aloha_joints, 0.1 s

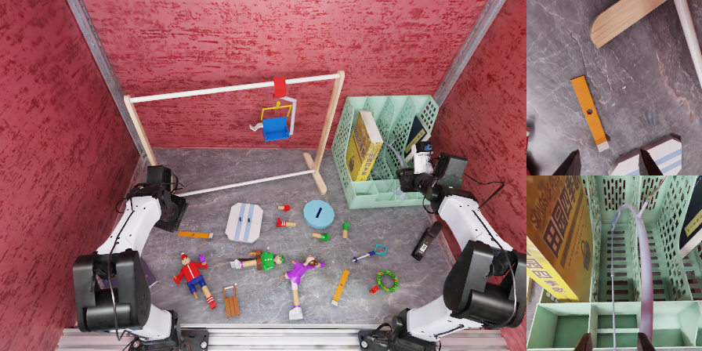R joints -17 89 66 -12 -18 -12, 450 -394 214, 83 5 -56, 6 -100 0, 29. L joints 6 86 62 -46 4 -67, 333 327 122, 35 -4 -94, 89 -31 34, 42. Camera -119 73 890, 63 -1 -77, 0 -100 2
[0.106, 1.498, 1.088, -0.811, 0.066, -1.168, 0.46, -0.300, 1.555, 1.144, -0.214, -0.323, -0.202, 0.32]

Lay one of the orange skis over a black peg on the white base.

[0.124, 1.648, 1.217, -0.993, 0.008, -1.288, 0.52, -0.300, 1.555, 1.144, -0.214, -0.323, -0.202, 0.33]
